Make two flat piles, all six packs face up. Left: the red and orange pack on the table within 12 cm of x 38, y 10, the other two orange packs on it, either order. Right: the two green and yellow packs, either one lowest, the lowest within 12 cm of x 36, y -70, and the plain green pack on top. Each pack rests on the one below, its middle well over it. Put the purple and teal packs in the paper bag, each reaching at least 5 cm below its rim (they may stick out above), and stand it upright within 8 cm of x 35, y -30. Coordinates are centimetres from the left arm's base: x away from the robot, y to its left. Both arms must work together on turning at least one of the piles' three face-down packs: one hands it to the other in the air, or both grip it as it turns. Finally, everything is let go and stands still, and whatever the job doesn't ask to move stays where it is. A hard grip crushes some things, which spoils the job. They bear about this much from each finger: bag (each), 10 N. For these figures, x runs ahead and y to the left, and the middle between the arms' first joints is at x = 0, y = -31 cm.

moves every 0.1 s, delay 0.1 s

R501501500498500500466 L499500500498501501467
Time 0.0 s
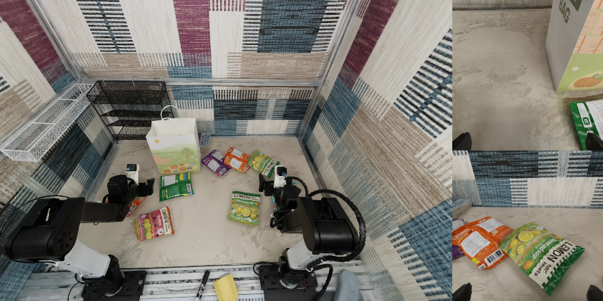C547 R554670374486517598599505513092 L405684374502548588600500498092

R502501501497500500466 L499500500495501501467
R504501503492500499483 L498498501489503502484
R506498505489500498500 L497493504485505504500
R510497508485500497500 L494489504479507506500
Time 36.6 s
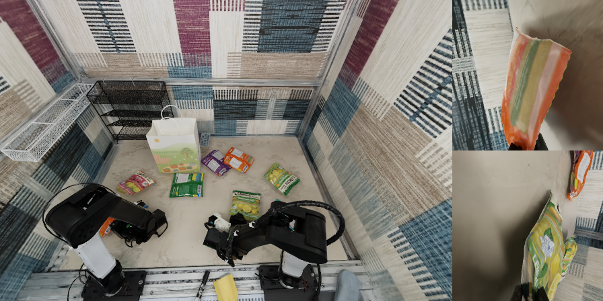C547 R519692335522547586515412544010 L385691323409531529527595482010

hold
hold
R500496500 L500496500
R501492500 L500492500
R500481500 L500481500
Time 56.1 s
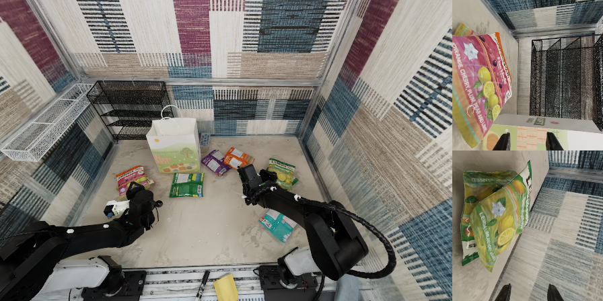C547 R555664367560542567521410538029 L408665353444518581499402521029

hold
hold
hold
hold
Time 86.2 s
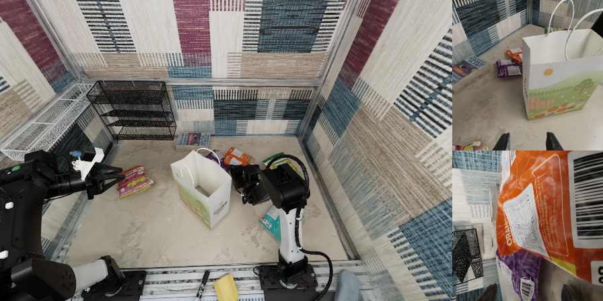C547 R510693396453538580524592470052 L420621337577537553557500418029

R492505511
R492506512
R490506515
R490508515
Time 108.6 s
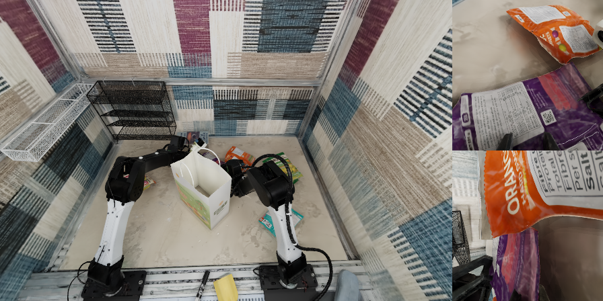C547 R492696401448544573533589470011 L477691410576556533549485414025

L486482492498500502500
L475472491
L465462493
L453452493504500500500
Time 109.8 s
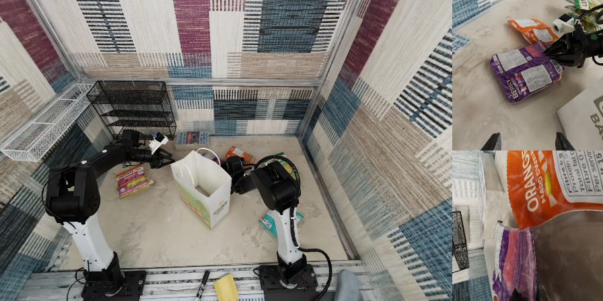C547 R493690400450548572536587467011 L440661388582547532545481413044

R497437506504499503500 L480426465524514484500
R502437507505497502500 L487437469521513486500
R507438506505496500500 L489442474520512488500
R515439506506494498500 L492447482519509490500
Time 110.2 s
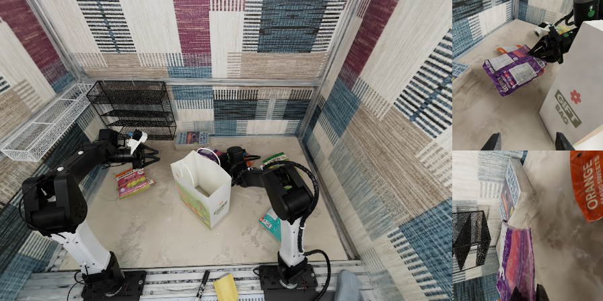C547 R494674400450546573536588469011 L431646378590532530536485408044

R522438507507492496500 L495454487518507492500
R530437507509489494500 L499467492514506494500
R534437506510487492500 L501472496513504495500
R537437505511485491500 L501475501513503496500
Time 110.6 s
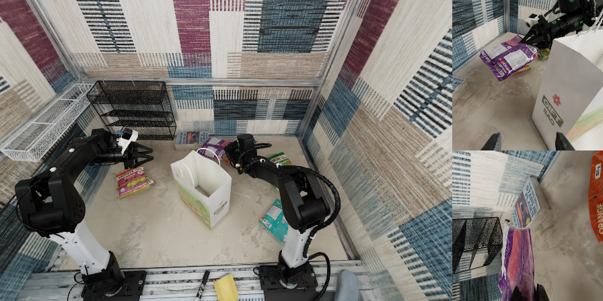C547 R505658403451546574542587474011 L429639374593526527531489405044

R538437504512483490500 L500480503512502496500
R536437501512481488500 L500481504511502497500
R534437497513479487500 L500481504511502497500
R527436487514477486500 L500482504510501497500
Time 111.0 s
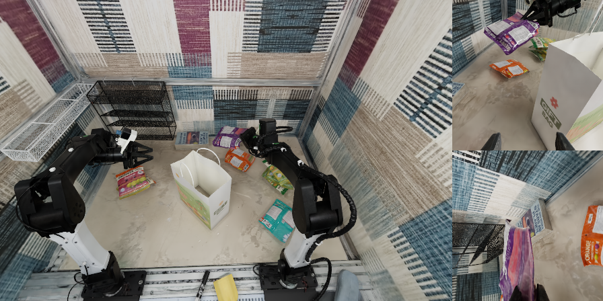C547 R522641407450546574554583485011 L429637373593524527529492405044

R522435479514475484500 L500487503507501498500
R515433468515474482500 L499492502505500499500
R510431461517473481500 L500494501
R504435453517472480500 L500497501
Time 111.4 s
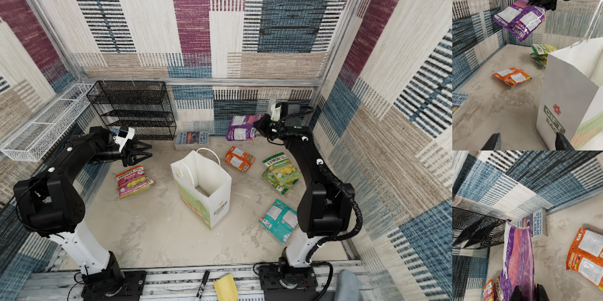C547 R534622404447546571569572505011 L429634374594520527528497404044

R500439449516472480500 L500498500
R494445446515473480500 L500498499
R490451443514473481500 L500499498
R485459440512475482500
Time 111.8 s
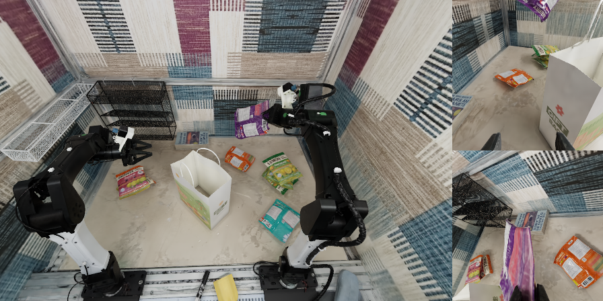C547 R537602392443546568579552532011 L429633375594520528528499404044

R482462439512476483500
R477470440510478485500
R472474441509479486500 L500502500
R465482443507481488500 L500503500
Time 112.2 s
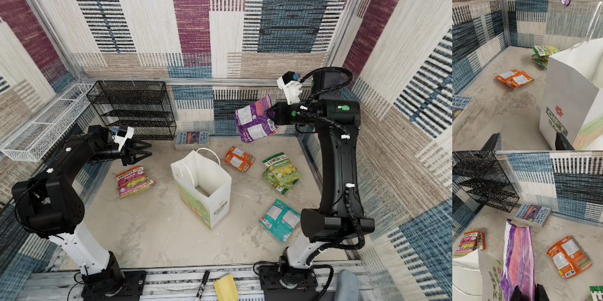C547 R535588376441548564580529552011 L429632374594519528529500404044

R462487445506483489500 L500502500
R463492448505486490500 L500502500
R464491452506489491500 L500502500
R465491455507491491500 L500502500
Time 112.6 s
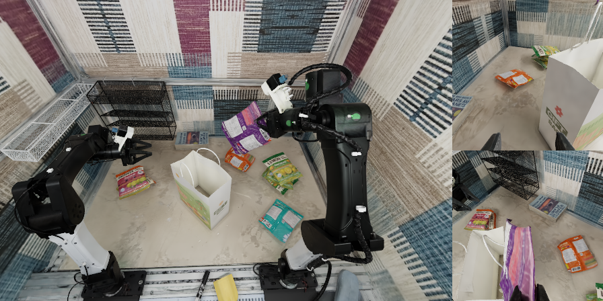C547 R524583357436551557572514568011 L429632374594519528529499404044

R466491458507492491500 L500502500
R468493466505494492500 L500502500
R468495474504496492500 L500502500
R469498486503498494500 L500502500
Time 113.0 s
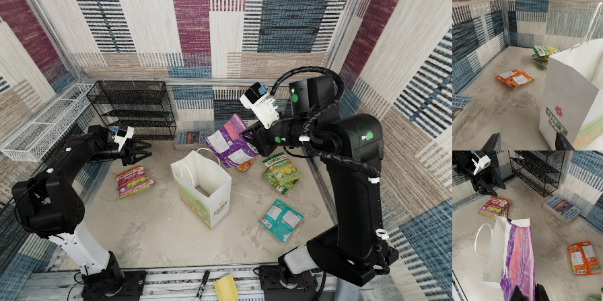C547 R512579339434553553563499578011 L429632374594519528529499404044

R468503496501500494500 L500502500
R467509512499502495500 L500502500
R464511520498503495500 L500502500
R464513529497504497500 L500502500
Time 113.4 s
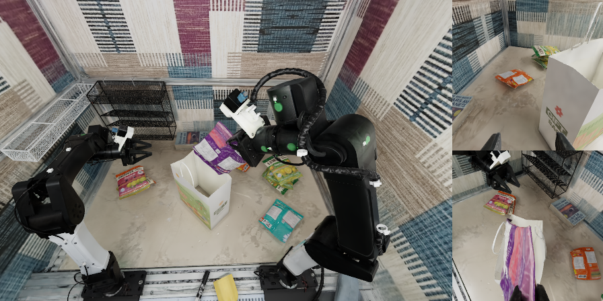C547 R503579333435556552558491581011 L429632374594519528529499404044

R463512532497503499500 L500502500
R465512532497502500500
R466509529497501502500
R471505522498500503500
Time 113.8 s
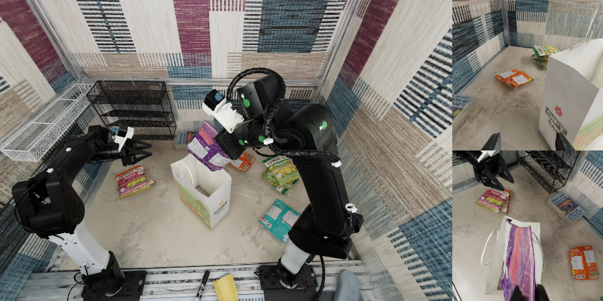C547 R495584341440561552559489580011 L429633374594520528529499404044

R476503516498500503500
R483502509498500503500
R486501506498500503500
R488503504497500502500
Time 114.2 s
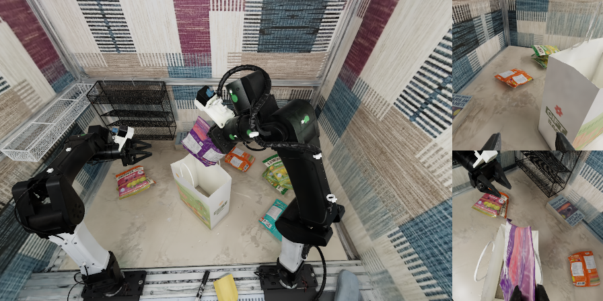C547 R491585345440561553559489580011 L429633374594520528529499404044

R487502504498500503500
R486503505498499503500
R486505505497499502500
R487504505498499502500
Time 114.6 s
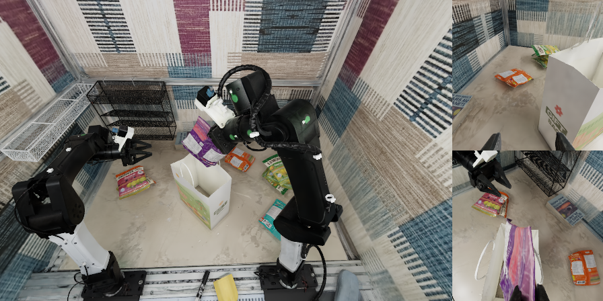C547 R491585345441562552560490580011 L429633374594520528529499404044

R489498503500499504500
R493495502501499504500
R497493501501499503500
R501489497502499503500
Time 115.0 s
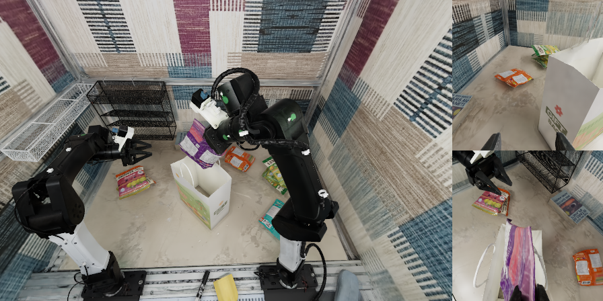C547 R488588347441563551560492580011 L429633374594520528529499404044

R502492497
R502506498498500498500
R500514500496500496500
R500512500496500496500
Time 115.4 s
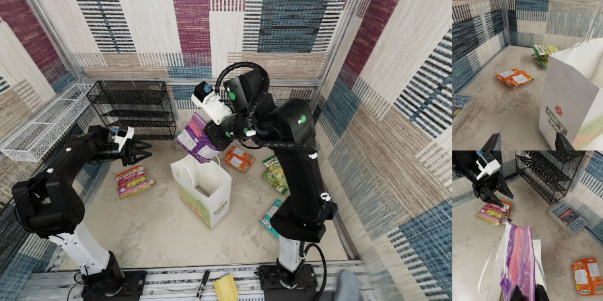C547 R488583347438558553560492580011 L429633374594520528529499404044

R501506500
R502499499
R501498500
hold
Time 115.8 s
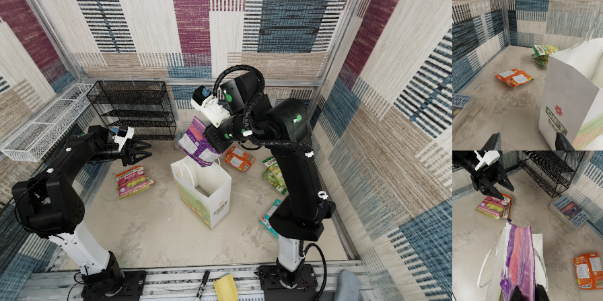C547 R488585346439561551560492580011 L429633374594520528529499404044

hold
hold
hold
hold
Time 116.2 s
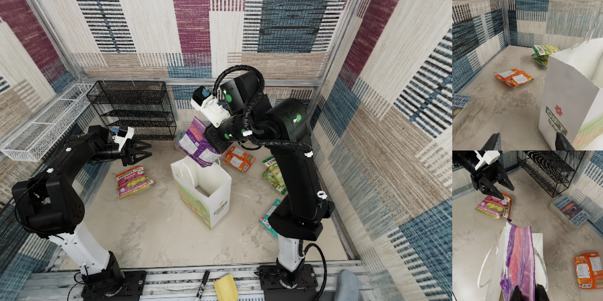C547 R488586346440561551560492580011 L429633374594520528529499404044

hold
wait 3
R496503505
R491506510500501501500
R489517513498501498500
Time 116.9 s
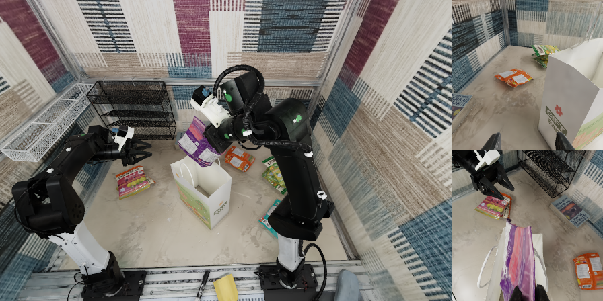C547 R488586347440561551559492580011 L429633374594520528529499404044

R488525514496502495500
R494525508496501493500
R499518504498501493500
R499528504496501489500
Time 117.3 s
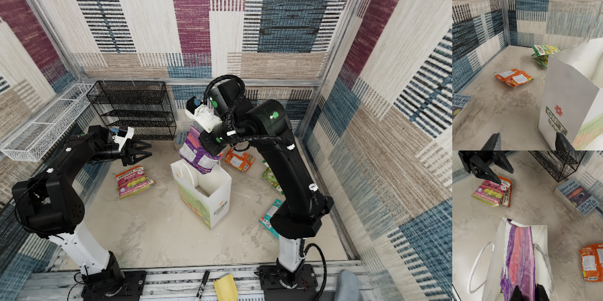C547 R485596349445570545559494581011 L429633374594520528529499404044

R499540504493501485500
R497547505491503484500
R496551505490504483500
R496550505491506485500
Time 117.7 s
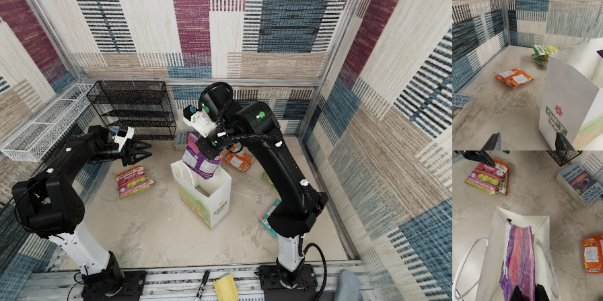C547 R484605351453578541559493580011 L429633374594520528529499404044

R496548506491508486500
R497546506493508487500
R496543507494507489500
R497545505495506490500
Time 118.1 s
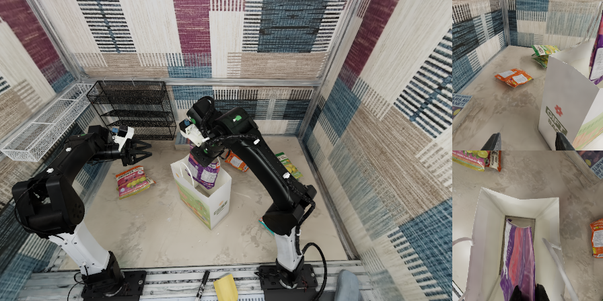C547 R482620352466587535563494578011 L429633374594520528529499404044

R497545505497505492500
R498544503499504494500
R499537501502504497500
R501522499505503501500
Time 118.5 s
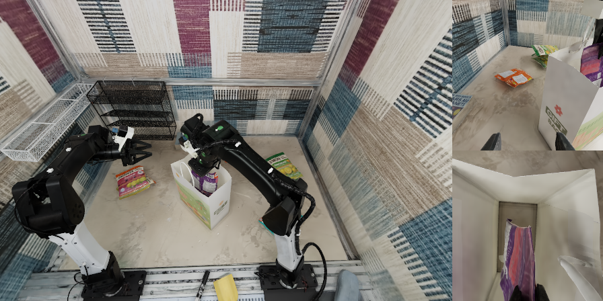C547 R480639354477593528565493575011 L429633374594520528529499404044

R502511499507502504500
R502505500507502504500
R502506500506501504500
R502507499505501502500
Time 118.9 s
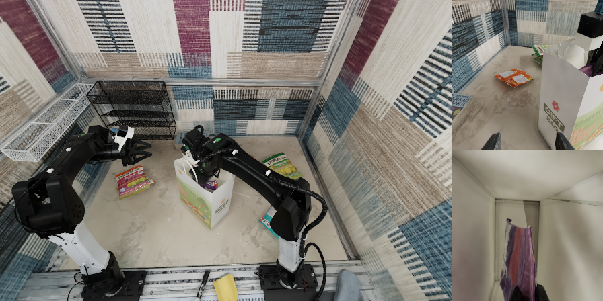C547 R480648353477593529567494574011 L429633374594520528529499404044

R503508497504500501500
R504503497504500501500
R505504497
R506505496
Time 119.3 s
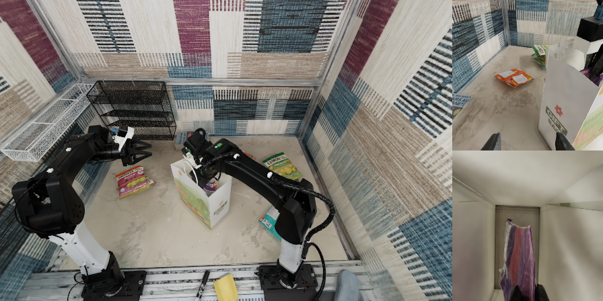C547 R479649354473591532567494574011 L429633374594520528529499404044

R507506495500500497500
R507506495500500496500
R507506494500500496500
R507506494500500496500
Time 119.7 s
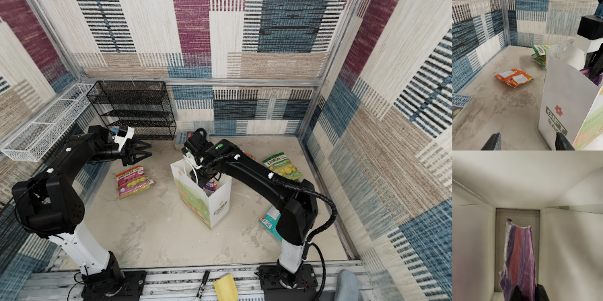C547 R479649354472590533567494574011 L429633374594520528529499404044

R508506494500500496500
R508506494500500496500
R508507495499500495500
R508507495499500495500
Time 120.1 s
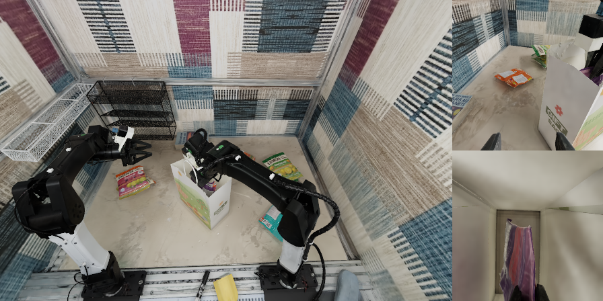C547 R479649354471589534568494573011 L429633374594520528529499404044

R507507496498500495500
R507507496498500495500
R507508496498500495500
R506507496498500495500
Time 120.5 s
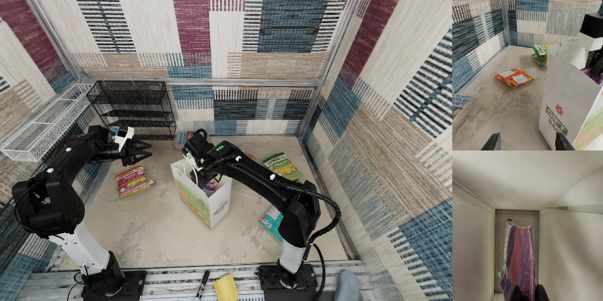C547 R479649354471589535568493573011 L429633374594520528529499404044

R506508496498499496513
R506508496497499496513
R507508496497499496508
R506508496497499496500
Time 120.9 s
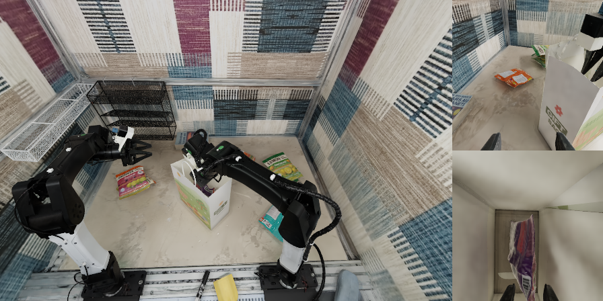C547 R480649353473590535568492573023 L429633374594520528529499404044

R502502499
R498499502
R497498503
R496498503
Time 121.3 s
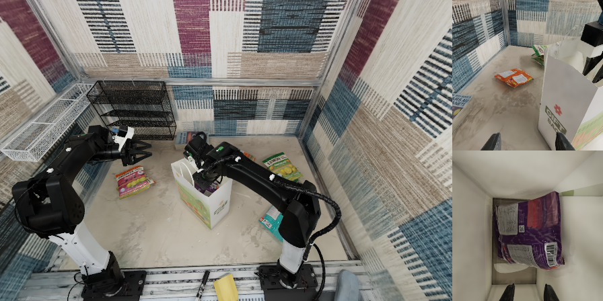C547 R482651352476591533567491574024 L429633374594520528529499404044

R496498503
R496498503
R496489504
R496479504501500501500
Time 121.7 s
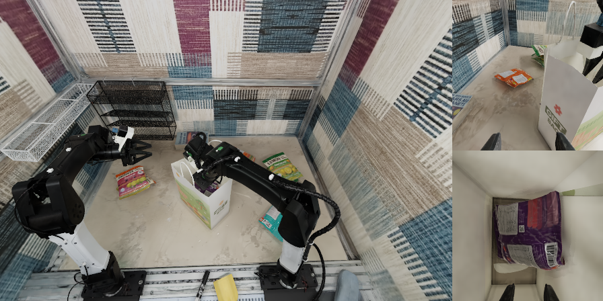C547 R481651352476592532567491574024 L429633374594520528529499404044

R498468503
R501465500
R505463498
R507462496498499497500
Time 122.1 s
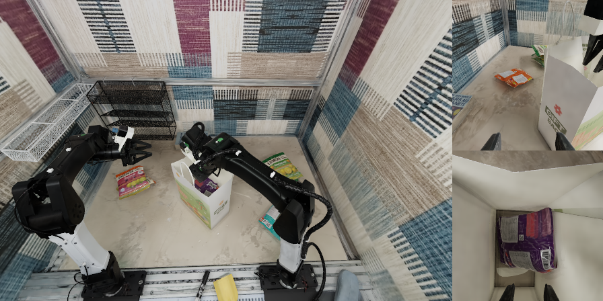C547 R479641354473590535567491574024 L429633374594520528529499404044

R510458493499498498500
R514455489500496500500
R518452485503494503500
R519449483505492506500
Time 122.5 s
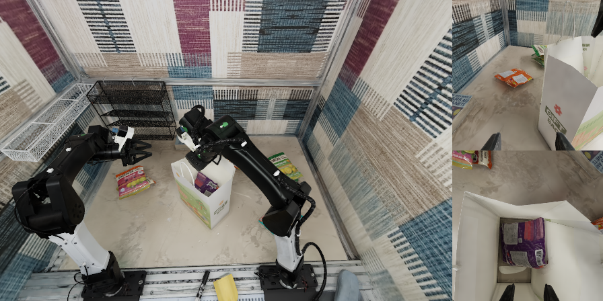C547 R479624355469587538566491575024 L429633374594520528529499404044

R518448484507491509500
R517441483510490513500
R513443486510493515500
R511445487510495516500
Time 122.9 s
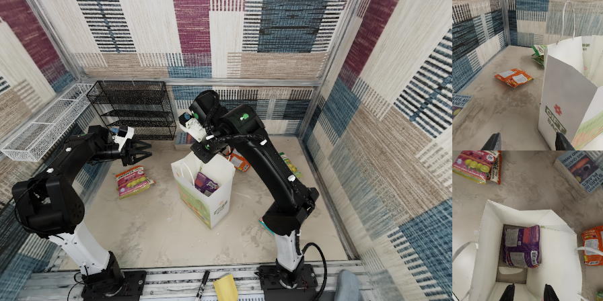C547 R482610353458581542561490579024 L429633374594520528529499404044

R507460490507497512500
R505476492504498508500
R503486494502499505500
R504490495501499503500
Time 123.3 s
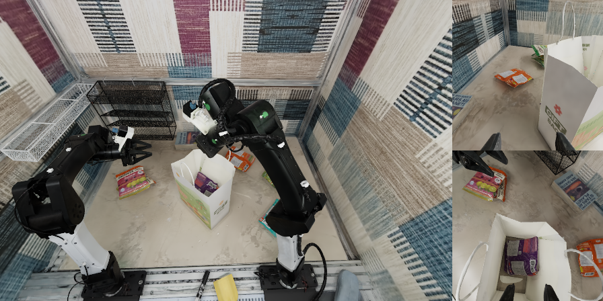C547 R484600351450574546560491580024 L429633374594520528529499404044

R504489495502499504500
R503489495502499504500
R503490496502500503500
R500489499503500503500
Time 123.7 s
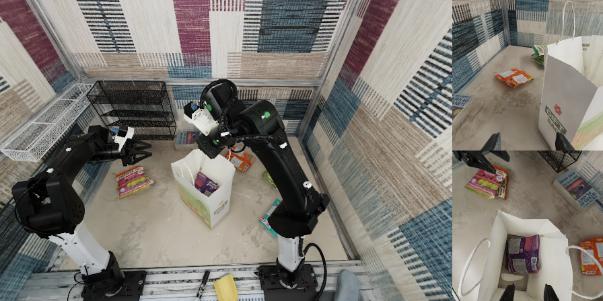C547 R485600350450574545559492580024 L429633374594520528529499404044

R499492501502500503500
R499497501
hold
hold
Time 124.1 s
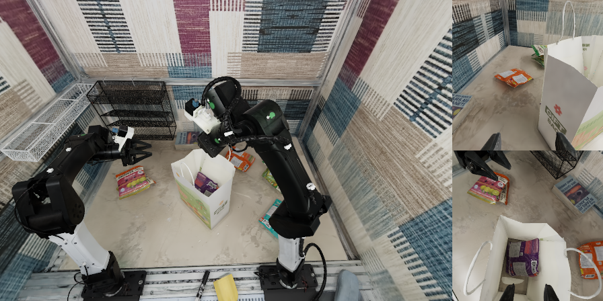C547 R485597350447571546559492580024 L429633374594520528529499404044

hold
hold
hold
hold
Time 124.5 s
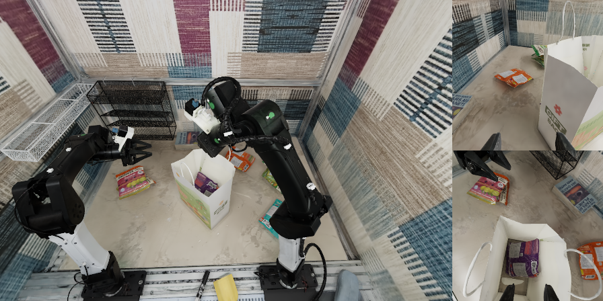C547 R485598350447571546559492580024 L429633374594520528529499404044

hold
hold
R504503504499502500510
R509505508498504499510
R523511520496509500505
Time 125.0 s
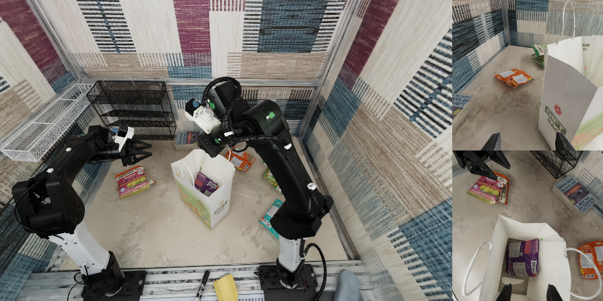C547 R485598351448572546560492580031 L429633374594520528529499404044

R533516529495513500500
R545523539492518500500
R549522545492520502500
R549526548491522503500
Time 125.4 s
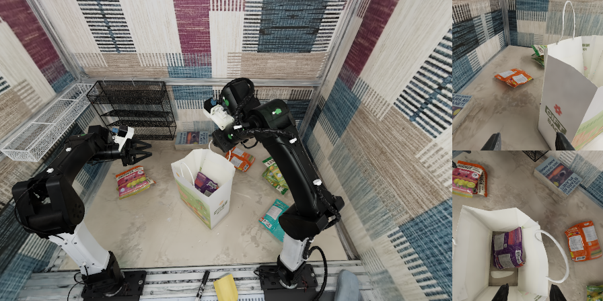C547 R498604361457576549572495569033 L429633374594520528529499404044

R548532547489524502500
R542540545487526502500
R536550547486529502500
R531567549482533502500
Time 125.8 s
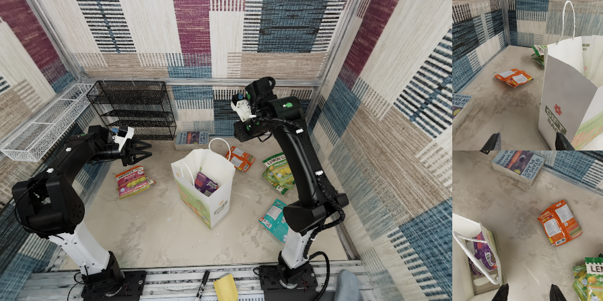C547 R516611375469579553588502547033 L429633374594520528529499404044

R528576550480536501500
R525579548480540501500
R523580544481543500500
R514582534481544499500
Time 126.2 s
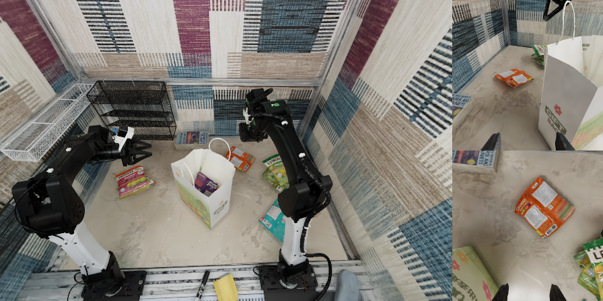C547 R524632390485588544598510514033 L429633374594520528529499404044

R507582527481544499500
R493579517483543498500
R483577507484542498500
R475571496484537497500
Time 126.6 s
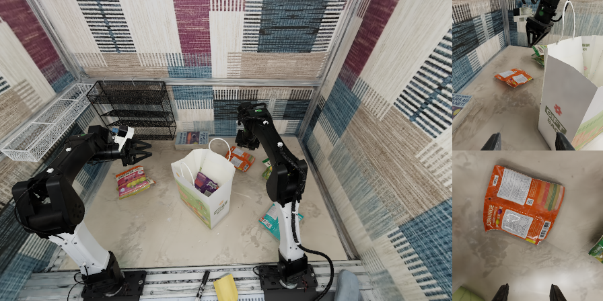C547 R525657400499595530595510472033 L429633374594520528529499404044

R473566490485533497500
R483551489487527496500
R493538487489521495500
R501523488492514494500
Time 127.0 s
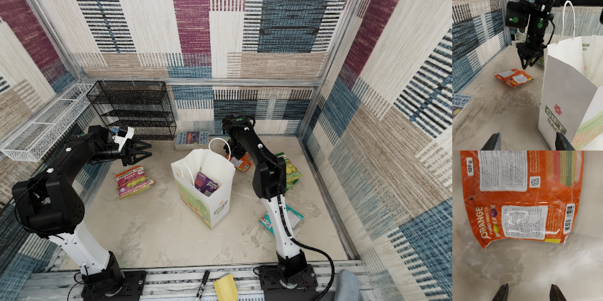C547 R515675401504598518583507445033 L429633374594520528529499404044

R505514488493509494500
R505511488494505493500
R505513488493502493500
R505516487493501493500
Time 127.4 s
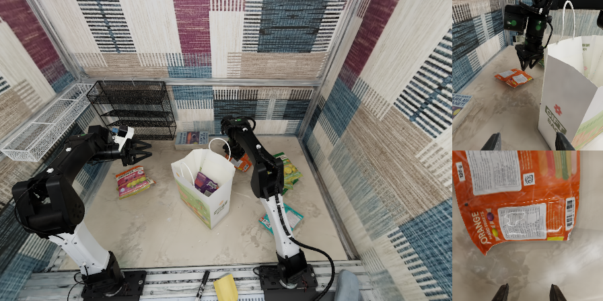C547 R515676401504598518578508438033 L429633374594520528529499404044

R505516487493501493500
R504514489493500493500
R504512490494500495500
R504507494496500497500
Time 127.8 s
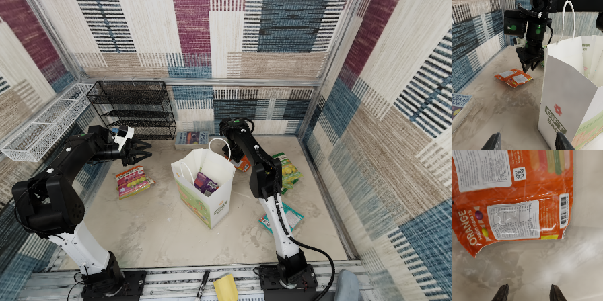C547 R515679399509599514578502437033 L429633374594520528529499404044

R503499496
R502497498
R501497500
R501497500
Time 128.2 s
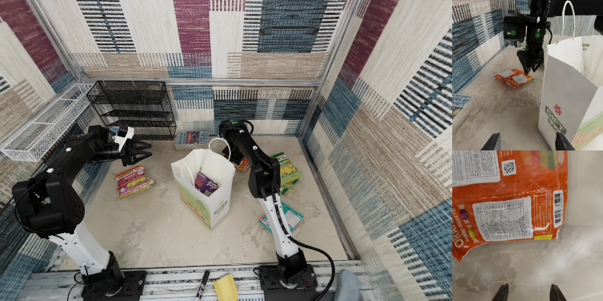C547 R516681397511599511578498437033 L429633374594520528529499404044

R501496501
R500496501
R500495502
R500495502
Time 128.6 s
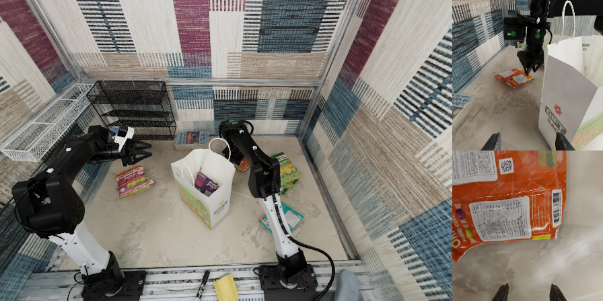C547 R516681397512599510578497437033 L429633374594520528529499404044

R500495502
R500495502
R500495501
R499495501
R499496501
R499496501
R499496501
R499496501
R499497501
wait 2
